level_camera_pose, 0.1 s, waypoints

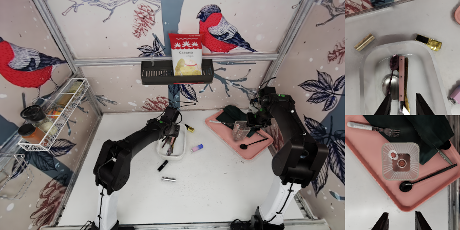R 405 625 518, 2 96 29, 100 0 -7, 30. L -13 687 547, 17 79 59, 96 1 -29, 30. Camera 817, -1 72 70, 100 2 0
R601656379502596529600500493030 L497672387517579559596501471030

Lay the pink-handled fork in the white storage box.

R601656379502596528600500493029 L497671387518578560596501471030
